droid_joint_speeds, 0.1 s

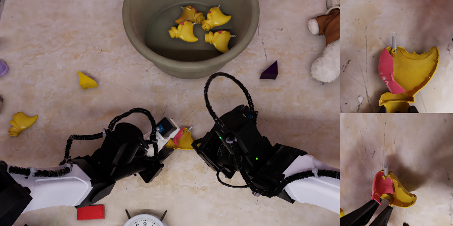R joints 45 85 35 2 -7 82, 241 -31 67, 38 56 -74, -42 -61 -67, 17. L joints -42 92 24 27 7 6, 249 47 27, 45 -60 -66, -79 -62 2, 22. Camera -7 -1 850, 39 4 -92, 2 -100 -4

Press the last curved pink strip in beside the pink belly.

[-0.36, -0.82, -0.29, -0.61, 0.03, -0.87, 0.81, 0.00, 0.00, 0.00, 0.00, 0.00, 0.00, 0.83]
